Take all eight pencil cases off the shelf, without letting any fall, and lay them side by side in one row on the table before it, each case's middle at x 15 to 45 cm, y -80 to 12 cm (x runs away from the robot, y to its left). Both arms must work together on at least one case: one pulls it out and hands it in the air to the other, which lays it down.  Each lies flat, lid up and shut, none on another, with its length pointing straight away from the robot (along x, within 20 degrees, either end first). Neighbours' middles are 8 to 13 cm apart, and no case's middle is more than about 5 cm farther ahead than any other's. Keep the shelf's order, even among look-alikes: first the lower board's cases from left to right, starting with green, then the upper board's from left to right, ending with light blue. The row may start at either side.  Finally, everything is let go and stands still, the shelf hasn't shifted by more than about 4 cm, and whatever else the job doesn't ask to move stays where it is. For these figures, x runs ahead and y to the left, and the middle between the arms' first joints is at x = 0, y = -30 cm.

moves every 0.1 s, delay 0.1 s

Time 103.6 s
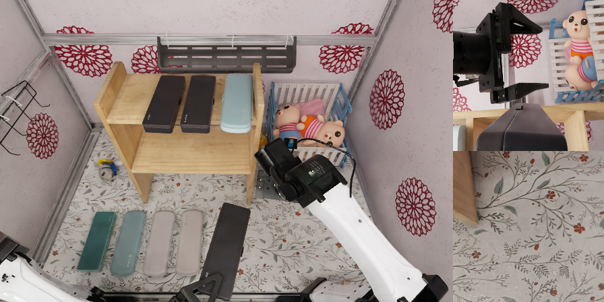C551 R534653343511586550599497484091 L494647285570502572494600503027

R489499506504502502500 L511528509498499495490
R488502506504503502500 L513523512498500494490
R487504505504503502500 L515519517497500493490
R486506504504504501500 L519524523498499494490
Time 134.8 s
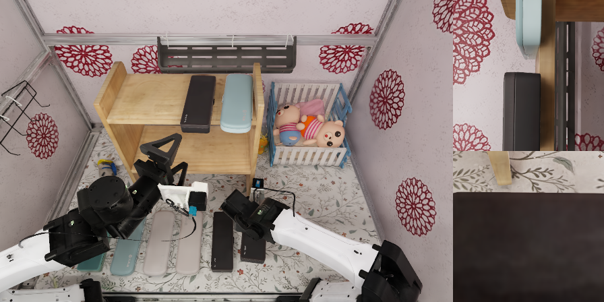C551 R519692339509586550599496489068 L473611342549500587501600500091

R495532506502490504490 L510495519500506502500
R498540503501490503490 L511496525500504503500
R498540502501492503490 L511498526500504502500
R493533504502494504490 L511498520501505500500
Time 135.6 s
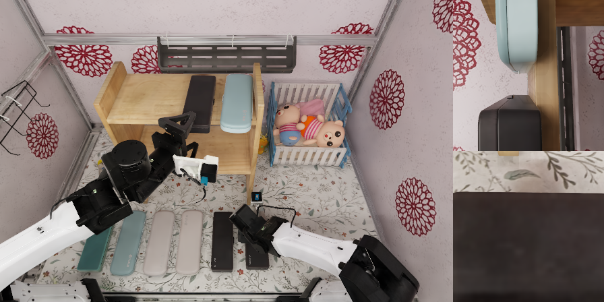C551 R520711340502585552600498499068 L478613358552505585496600496091

R497518501 L503489506504502497500
R498517500 L502490506504502497500
R499517499 L502491505503502498500
R500517498 L502492506503502498500
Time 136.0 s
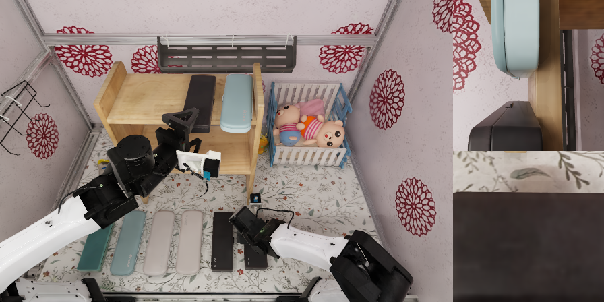C551 R519714341500585553600500500068 L480613361553504585497600497091

R501518497 L502493506503501499500
R501515497 L502492504503501499500
R500512497 L500490501503501499500
R500509498 L499489499503501498500
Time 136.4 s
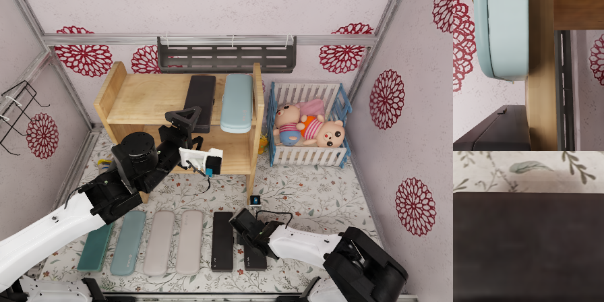C551 R519717341500585553600500500068 L481614363553505585497600496091

R501509497 L498488498503501498500
R501509497 L498490498503501498500
R502509496 L498490498503501498500
R502508496 L498491498503501499500
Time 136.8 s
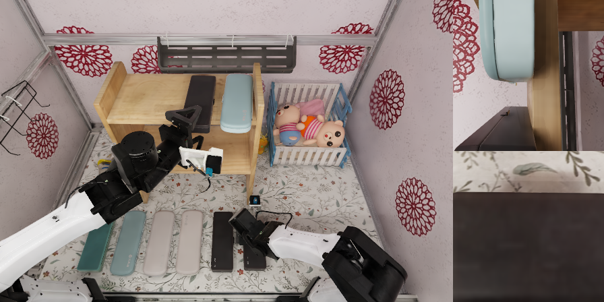C551 R518717341500585553600500500068 L481613363553504585498600497091

R502505498 L498493498
R500502499 L498494498
L498495498
L498495498
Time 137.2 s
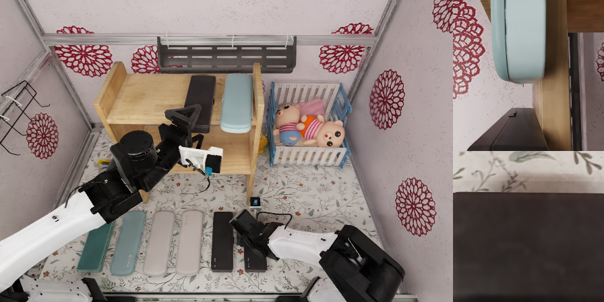C551 R519719341499585552600500501068 L481612364554502584498600499091

L498496498
L499498499
hold
hold
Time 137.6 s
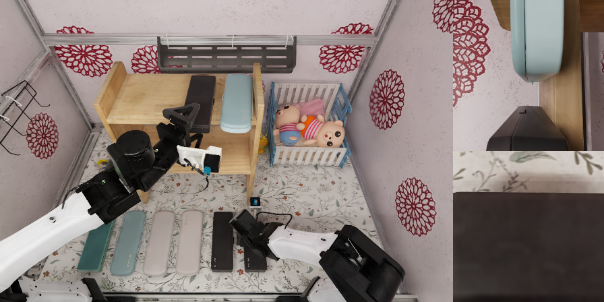C551 R519719341499585552600500501068 L480611363554501584498600500091

hold
L500502500
L500502501
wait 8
R501500500500500499524 L501502500499500500460
R501500500500500499524 L501502500499500500460
R501500500500500499521 L501502500499500500460
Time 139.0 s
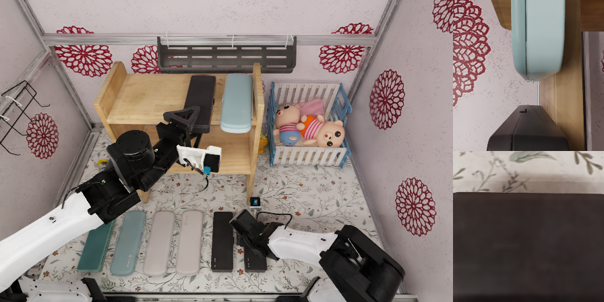C551 R519719341499585552600500501080 L480611363554501584498600500062

L501502500499500500460
L501501500499500500460
L501501500499500500474
L501501500499500500475
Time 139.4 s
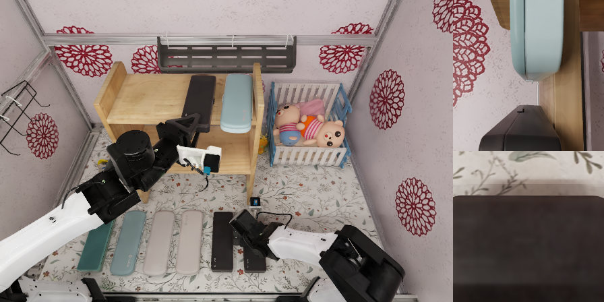C551 R519719341500586552600500501091 L480611363554501584498600500027

L500501500500500500475
R499494501
R498488501
R496479502
R492469503
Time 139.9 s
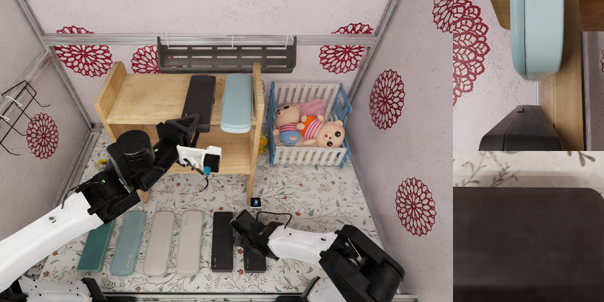C551 R520719340502586550600498501091 L480611363554501584498600500027

R491462503502501502500 L500489499
R492460501 L500477497
R498459498 L500466494
R502459496 L498460490
